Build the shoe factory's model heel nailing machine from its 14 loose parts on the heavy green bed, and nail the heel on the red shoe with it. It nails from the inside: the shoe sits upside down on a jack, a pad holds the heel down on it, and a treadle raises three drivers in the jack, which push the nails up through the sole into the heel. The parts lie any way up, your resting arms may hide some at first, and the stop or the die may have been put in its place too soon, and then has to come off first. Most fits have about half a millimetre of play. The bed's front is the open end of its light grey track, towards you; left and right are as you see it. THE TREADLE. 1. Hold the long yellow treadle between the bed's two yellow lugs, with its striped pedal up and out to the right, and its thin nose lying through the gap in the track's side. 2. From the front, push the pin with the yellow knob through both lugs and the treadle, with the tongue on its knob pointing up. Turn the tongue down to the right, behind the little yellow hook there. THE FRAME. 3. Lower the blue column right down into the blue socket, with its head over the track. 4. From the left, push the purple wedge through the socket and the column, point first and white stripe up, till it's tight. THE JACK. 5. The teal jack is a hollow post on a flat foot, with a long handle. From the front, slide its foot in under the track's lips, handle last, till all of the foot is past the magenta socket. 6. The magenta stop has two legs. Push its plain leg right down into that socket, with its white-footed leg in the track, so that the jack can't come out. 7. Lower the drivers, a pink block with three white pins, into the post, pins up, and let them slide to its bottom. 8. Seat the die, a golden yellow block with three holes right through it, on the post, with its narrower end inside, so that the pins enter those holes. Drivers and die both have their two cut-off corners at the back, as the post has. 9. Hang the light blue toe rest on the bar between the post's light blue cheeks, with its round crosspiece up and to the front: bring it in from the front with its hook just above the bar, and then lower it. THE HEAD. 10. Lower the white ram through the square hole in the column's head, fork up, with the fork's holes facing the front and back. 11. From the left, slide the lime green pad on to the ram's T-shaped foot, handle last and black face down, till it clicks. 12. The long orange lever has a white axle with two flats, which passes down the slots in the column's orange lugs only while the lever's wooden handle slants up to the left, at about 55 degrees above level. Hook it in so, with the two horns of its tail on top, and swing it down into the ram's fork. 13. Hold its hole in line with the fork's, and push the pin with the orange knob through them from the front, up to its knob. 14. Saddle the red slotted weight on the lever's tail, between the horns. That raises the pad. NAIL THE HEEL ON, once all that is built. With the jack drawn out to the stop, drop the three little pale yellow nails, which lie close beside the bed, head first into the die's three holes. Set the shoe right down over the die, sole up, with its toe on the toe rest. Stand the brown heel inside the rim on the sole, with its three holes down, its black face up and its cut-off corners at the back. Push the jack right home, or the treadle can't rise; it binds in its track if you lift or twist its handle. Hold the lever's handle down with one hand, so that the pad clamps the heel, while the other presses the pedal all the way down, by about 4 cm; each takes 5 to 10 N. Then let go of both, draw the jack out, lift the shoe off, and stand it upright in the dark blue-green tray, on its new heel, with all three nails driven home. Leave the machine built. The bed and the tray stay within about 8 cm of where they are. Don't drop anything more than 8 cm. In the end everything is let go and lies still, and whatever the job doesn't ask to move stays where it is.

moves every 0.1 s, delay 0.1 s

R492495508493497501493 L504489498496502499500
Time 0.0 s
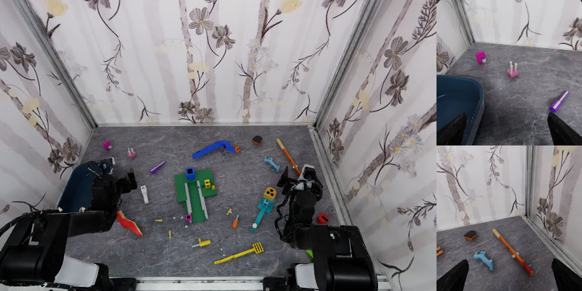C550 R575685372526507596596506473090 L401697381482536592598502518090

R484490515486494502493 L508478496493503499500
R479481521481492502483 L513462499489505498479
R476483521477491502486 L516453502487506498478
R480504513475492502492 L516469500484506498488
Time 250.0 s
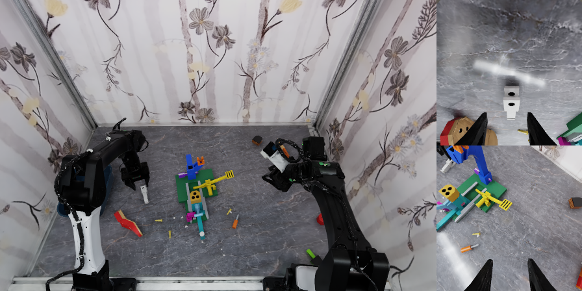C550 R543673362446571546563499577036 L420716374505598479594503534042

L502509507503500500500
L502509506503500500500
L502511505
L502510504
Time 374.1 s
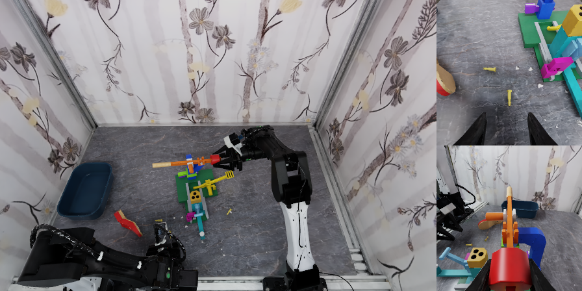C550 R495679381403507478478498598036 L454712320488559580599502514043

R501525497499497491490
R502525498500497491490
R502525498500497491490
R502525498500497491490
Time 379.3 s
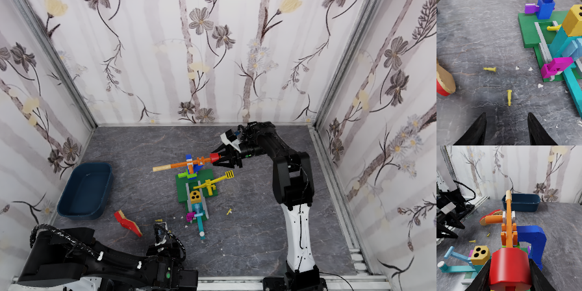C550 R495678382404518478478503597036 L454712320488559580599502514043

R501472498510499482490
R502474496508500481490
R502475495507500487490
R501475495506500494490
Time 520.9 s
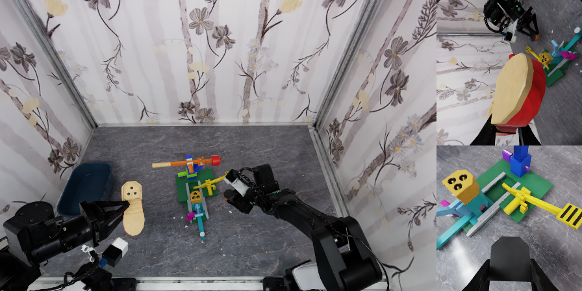C550 R513704355437569535553505585039 L443642318571535561474594476021

R475487480512477513490 L529494487503519488490
R476487482511478512490 L528493487503518488490
R480486487509483510490 L530496487502519488490
R484483492507488509490 L532497488501519487490
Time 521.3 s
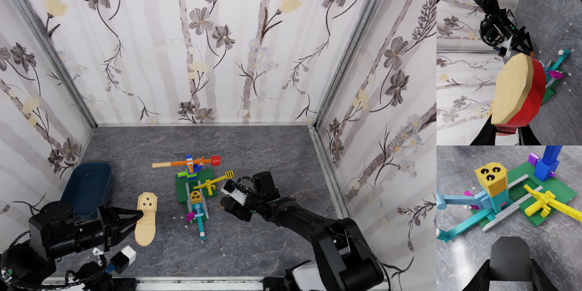C550 R510706350429564529539501592039 L450650316579538548473592472021

R487485495505491508490 L532500490500518487490
R488486494503492507490 L533501494500516487490
R489487495502493507490 L534501498499515487490
R489487495501493507490 L536503500498514487490
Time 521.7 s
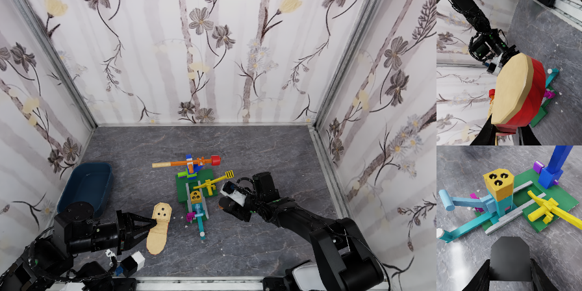C550 R509705350426562528535499594039 L458661314586539533472590466021

R491488496501494506490 L527492500502511487490
R493490497501496504490 L527488506503508486490
R495492499501498503490 L529487512505505484490
R497494501 L533495517503504485490
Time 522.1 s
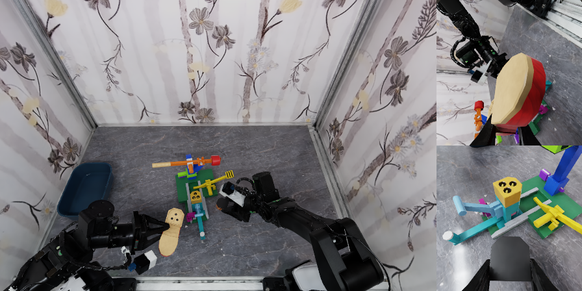C550 R507703348423558525531500595039 L464670316588540524472587459021

R499495502 L526490513504503486490
R500496502 L524480522508498484490
R500497502 L524474531511493482490
R500497502 L526478538511490482490
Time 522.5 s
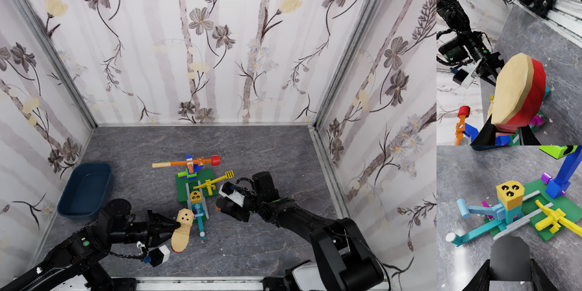C550 R506703348422557524530500596039 L470679321589540523474584453021

R500498502 L524481545510486482490
R500499502 L520476549512484480490
L517466544514485479490
L513463545516483478490
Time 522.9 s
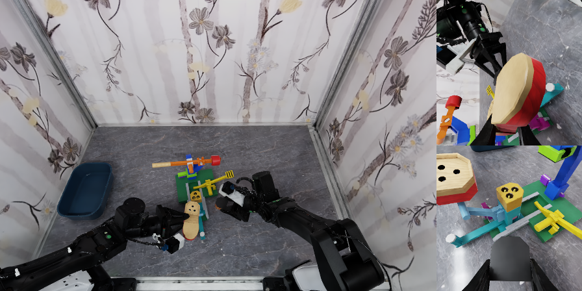C550 R506702348421557525530499595039 L475688332585539534483583447021

L510465544515482479490
L508469538514484481490
L506471529513488482490
L506470521513492483490
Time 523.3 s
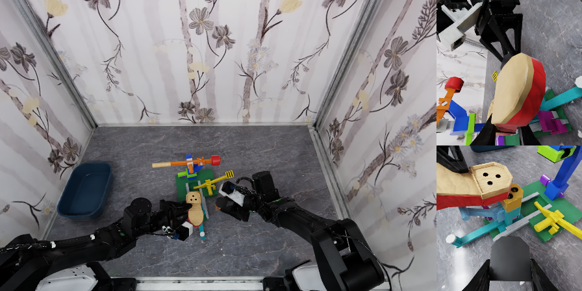C550 R506702348421557525530500595039 L476692342580533550497585448021

L506474515512495485490
L505477512511496487490
L504477509510497489490
L504479506508499490490
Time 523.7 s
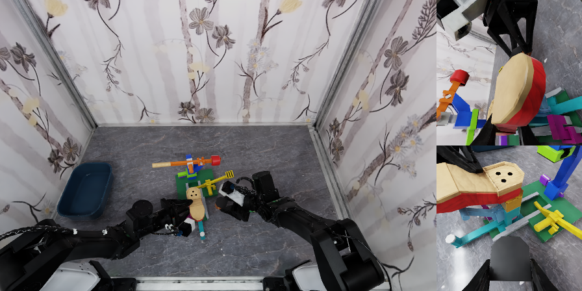C550 R506702348422557525530500595039 L476693346579526556505587452021

L504482504507500491490
L504485504507500492490
L504487503507500493490
L503489502506500494490
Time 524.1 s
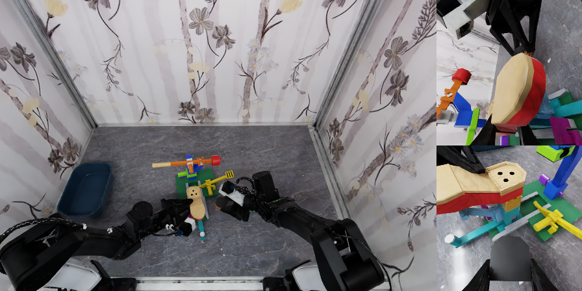C550 R506702348422557525531499595039 L476694347579523557508588454021

L503490502505501494490
L503490501505501495490
L503489501504501495490
L502489500503501496490
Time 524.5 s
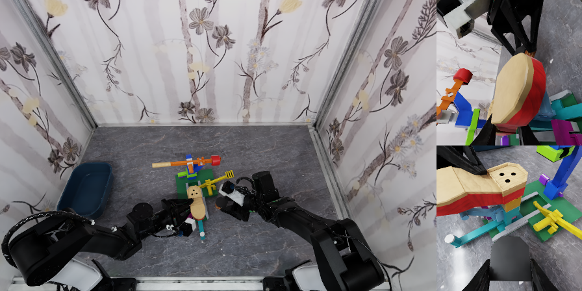C550 R506702348422557525531499595039 L477694348579520558510589455021

L502489500503501496490
L502489500503501496490
L502489500503501496490
L502489500503501496490
L502489500503501497490
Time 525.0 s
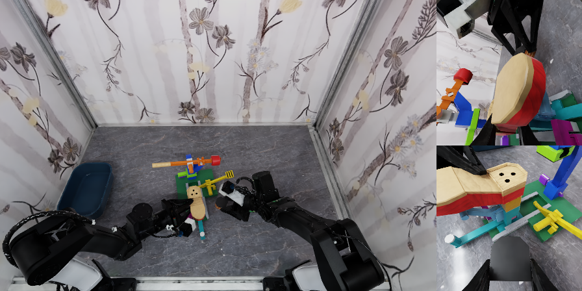C550 R506702348422557525531499595039 L477694347579520558510589455021

L503490501503501497490
L503490501503501497490
L503490501503501497490
L503491500503501498490
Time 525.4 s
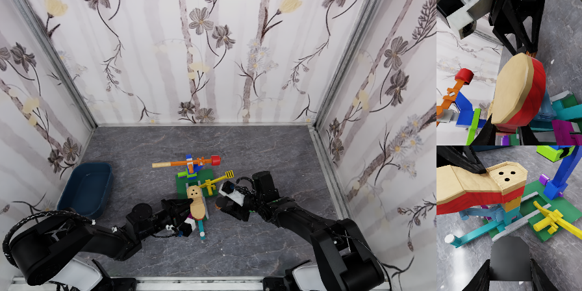C550 R506702348422557525531499595039 L477693347579519558511589456021

L502494500
L501496501
L501496501
L501497501
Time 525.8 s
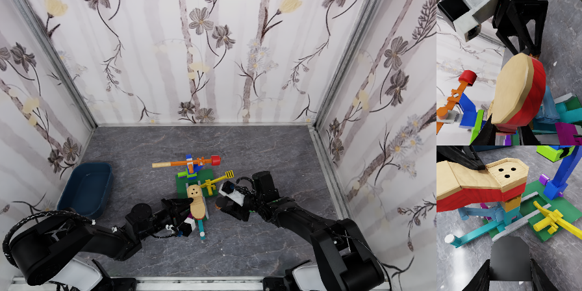C550 R506702348422557525531499595039 L477692347580517558512589457021

L501498501
L501498501
L501498501
L501498501
L500498501
L500498501
L500498501
hold
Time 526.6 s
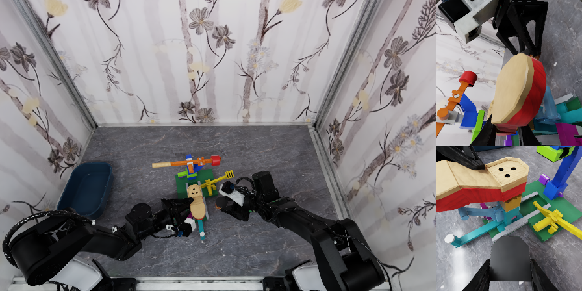C550 R506702348422557525531499595039 L477692347580517558512590457021

hold
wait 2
L500503500500501499490
L500506499499502499490
L500508499499503499490
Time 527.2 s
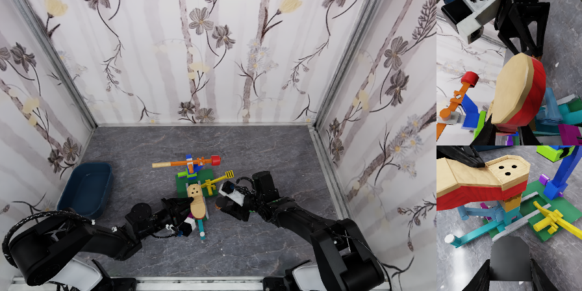C550 R506702348422557525531499595039 L477691347580516558512590458021

L500509498499503499490
L499507499
L498506498
L498506499
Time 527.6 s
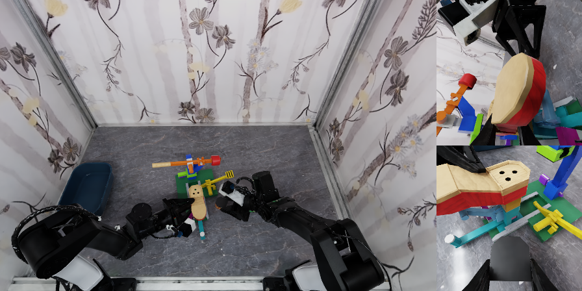C550 R506702348422557525531499595039 L478692347582515556512590458020

L497507499
L497509499
L497509499
L497510498
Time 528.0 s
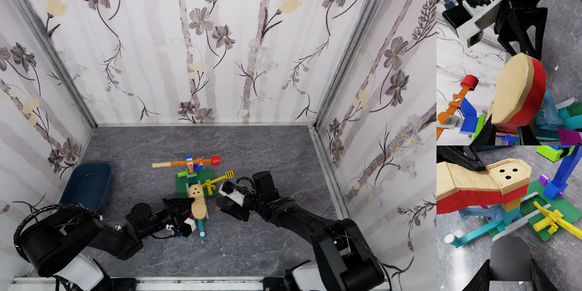C550 R506702348422557525531499595039 L478692347582514555513590459020

L497510498
L497507498
L497506498
L497506498
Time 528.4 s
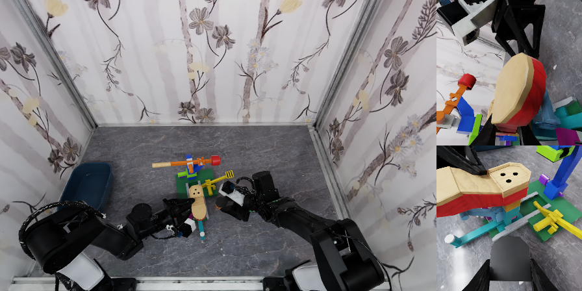C550 R506702348422557525531499595039 L478693348582514555513590458020

L497507498
L497508497
L497508497
L498507498
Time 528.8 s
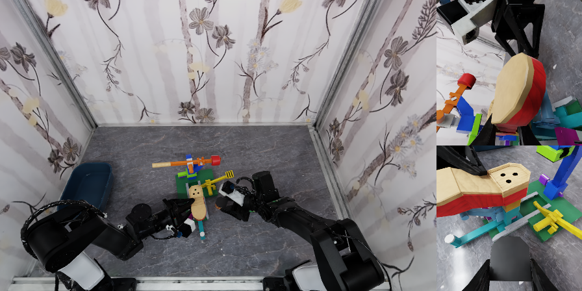C550 R506702348422557525531499595039 L478694347582514555513590458020

L499505499
L499504499
L499504499
L499503499
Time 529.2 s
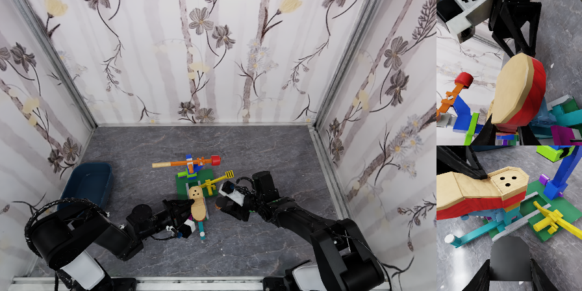C550 R506702348422557525531499595039 L478695347582515555512590458020

L499503499
L498503498
L498503499
L499502499
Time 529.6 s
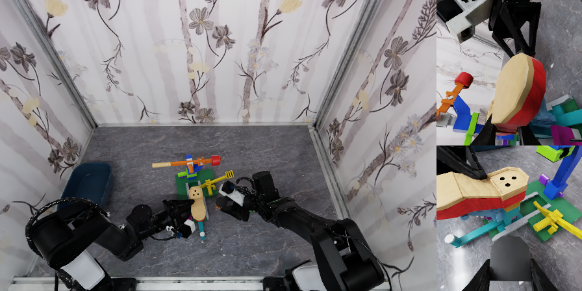C550 R506702348422557525531499595039 L478695347582515555512590457021

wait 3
L500502499499500501490
L499504499
L499506499498500501490
L499508498497500502490
L499508498497500502490
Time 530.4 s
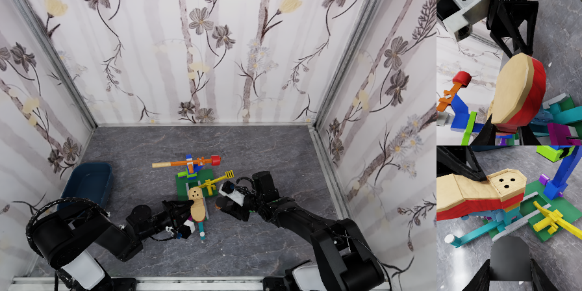C550 R506702348422557525531499595039 L477696347582516555512589457021

L499509498497500502490
L498512498496500502490
L498514498496500503490
L498516497496500503490
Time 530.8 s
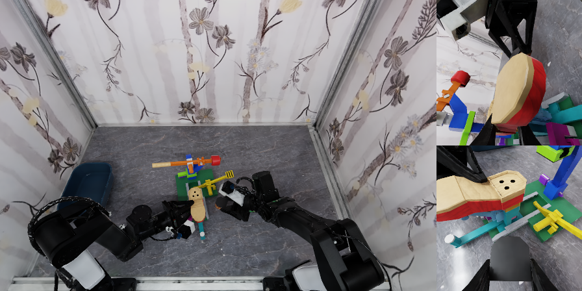C550 R506702348422557525531499595039 L477697347582516555512589456021

L499516497496500502490
L499514497497500502490
L499514497497500502490
L498516496496500503490
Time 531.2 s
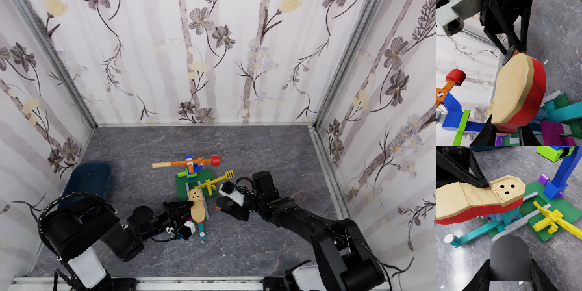C550 R506702348422557525531499595039 L477699347582517555511589456021

L498518496495500503490
L498518496495500504490
L498518496494500504490
L498518496494500505490
